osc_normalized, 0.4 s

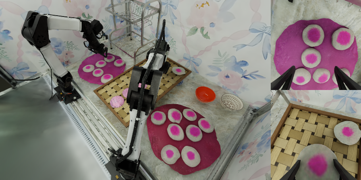R 513 -26 115, 59 20 -78, 31 -95 -2, 65. L 318 376 99, 28 4 -96, 26 -96 3, 91. Camera -20 -375 672, 41 46 -79, 74 -67 0

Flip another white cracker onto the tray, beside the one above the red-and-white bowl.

[0.088, 0.019, 0.056, 0.035, -0.054, -0.003, -0.17, -0.027, 0.018, -0.060, -0.023, 0.057, 0.014, -0.99]
